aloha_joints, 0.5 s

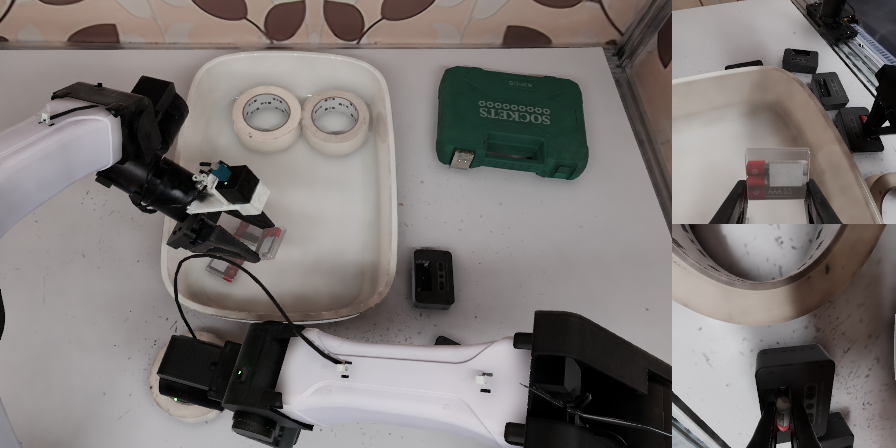R joints 74 113 78 -54 9 5, 127 36 40, 15 -1 -99, 92 -36 15, 8. L joints -17 114 83 -63 56 96, 299 67 128, -29 -78 -55, -94 35 0, 41. Camera 0 2 729, 47 -5 -88, -4 -100 4
[-0.298, 1.990, 1.445, -1.103, 0.984, 1.671, 0.45, 1.289, 1.971, 1.354, -0.934, 0.153, 0.085, 0.09]

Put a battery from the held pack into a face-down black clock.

[-0.298, 1.990, 1.445, -1.103, 0.984, 1.671, 0.27, 1.290, 1.972, 1.359, -0.956, 0.160, 0.077, 0.00]
